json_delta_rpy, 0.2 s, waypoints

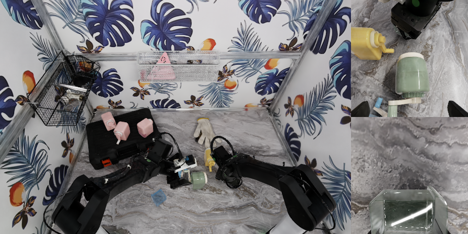R 279 -198 20, 23 -17 -96, -50 -87 3, 54. L 266 0 115, 9 -76 -64, -100 -8 -5, 86. Camera -96 56 872, 67 -1 -74, -2 -100 0

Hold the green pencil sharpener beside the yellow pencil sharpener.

{"right": {"position": {"x": -1.0, "y": -2.2, "z": 2.7}, "rotation": {"roll": -0.6, "pitch": -0.1, "yaw": 0.0}, "grip": 0.75}, "left": {"position": {"x": -6.9, "y": 1.7, "z": -11.0}, "rotation": {"roll": 0.7, "pitch": 3.6, "yaw": -4.2}, "grip": 0.92}}
